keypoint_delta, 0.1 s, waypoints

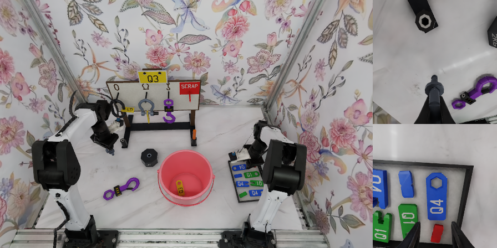R 299 837 452, -13 99 -4, -15 2 99, 40. L -348 758 490, -1 100 -1, 91 0 -41, 11. Camera 880, 1 77 64, 100 -1 0

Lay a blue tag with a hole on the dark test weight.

R502506501499500497497499505 L500500501495499500503500496
